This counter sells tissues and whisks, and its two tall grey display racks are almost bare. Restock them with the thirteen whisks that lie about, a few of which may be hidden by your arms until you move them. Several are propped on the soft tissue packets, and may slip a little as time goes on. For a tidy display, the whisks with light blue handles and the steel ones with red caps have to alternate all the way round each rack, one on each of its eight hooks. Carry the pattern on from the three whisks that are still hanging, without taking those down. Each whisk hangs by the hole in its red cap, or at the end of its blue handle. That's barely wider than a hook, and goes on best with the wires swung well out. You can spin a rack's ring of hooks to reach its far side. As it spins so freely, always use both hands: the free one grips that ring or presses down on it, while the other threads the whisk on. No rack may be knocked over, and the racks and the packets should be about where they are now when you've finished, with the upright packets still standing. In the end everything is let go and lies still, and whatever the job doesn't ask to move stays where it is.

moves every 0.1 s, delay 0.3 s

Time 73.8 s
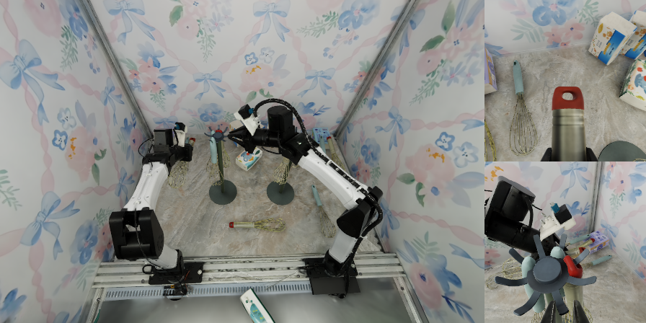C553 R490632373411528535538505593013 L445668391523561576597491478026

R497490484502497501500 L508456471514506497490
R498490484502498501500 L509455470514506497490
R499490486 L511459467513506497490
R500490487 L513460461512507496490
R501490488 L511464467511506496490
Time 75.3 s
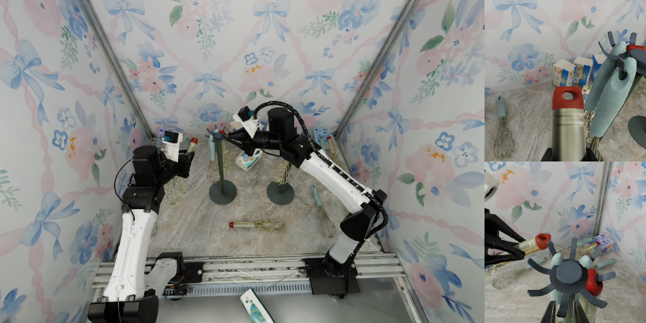C553 R489629368409526533535504594013 L457638359539533586592491462026

R499503502499500500494 L520478479508503497490
R500503502499500500494 L514478481509501497490
R500503502499500500494 L507479485509500497490
R500503502 L504483492508498497490
R499503501 L503486498507498498490
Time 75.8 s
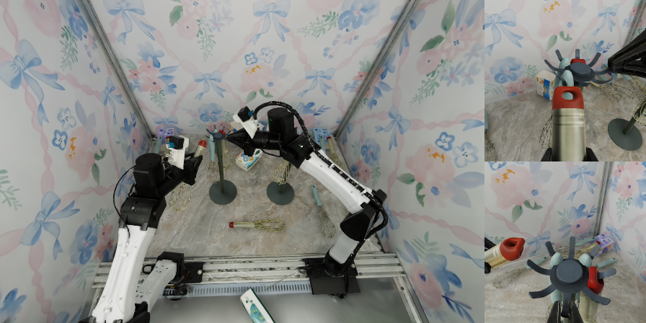C553 R489629368409527533535504594006 L466632351547526584588491454026

R499503501 L504487501507499498490
R499504501 L504486502508499498490
R499504501 L504485503508499497490
R499504500 L505484502508499497490
R499504500 L504482502508499497490
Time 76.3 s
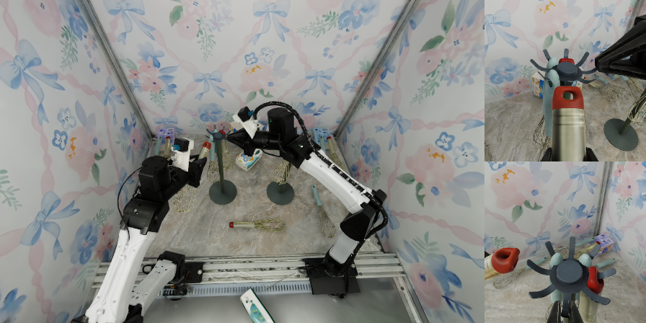C553 R489629368409526533535504594006 L469632350547526584588491454026

R499504500 L502481500509499497490
R500504500 L499481498509500497490
R500504500 L498480497509500497490
R500504500 L499479496508500497490
R499504499 L499479495508500497490
